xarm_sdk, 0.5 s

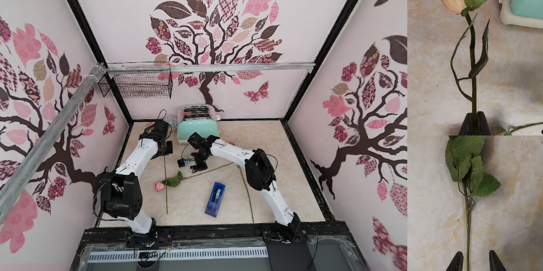R 311 110 68, -10 40 -91, 95 31 4, 28. L 375 259 154, 40 4 -91, 10 -99 0, 3. Camera -128 70 884, 64 -2 -77, -3 -100 0
right.set_servo_cartesian([310.8, 109.7, 68.1, 177.7, -24.3, 109.2])
right.set_gripper_position(249)
left.set_servo_cartesian([375.2, 258.8, 154.1, 179.8, -23.8, 5.8])
left.set_gripper_position(30)

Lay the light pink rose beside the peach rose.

right.set_servo_cartesian([303.9, 110.4, 54.9, 181.2, -24.3, 109.5])
right.set_gripper_position(247)
left.set_servo_cartesian([375.2, 258.8, 154.1, 179.9, -23.7, 5.9])
left.set_gripper_position(0)
